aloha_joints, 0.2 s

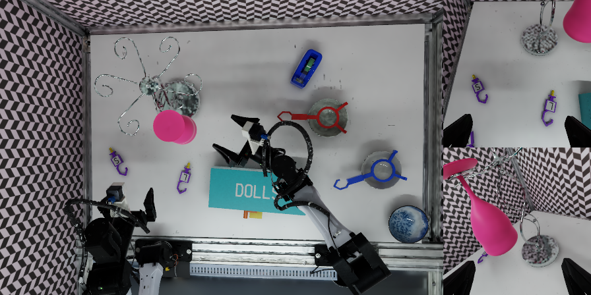R joints 36 109 59 50 -24 23, 398 68 207, 51 86 -2, 78 -47 -40, 93. L joints 10 43 52 -53 6 7, 234 326 219, 70 0 -71, 0 -100 0, 93. Camera 377 -4 1071, -2 10 -99, -1 -100 -10
[0.168, 0.754, 0.903, -0.927, 0.112, 0.115, 1.00, 0.620, 1.903, 1.038, 0.866, -0.420, 0.395, 1.00]

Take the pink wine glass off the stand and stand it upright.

[0.168, 0.754, 0.903, -0.927, 0.112, 0.115, 1.00, 0.570, 2.223, 1.281, 1.265, -0.857, 0.332, 1.00]
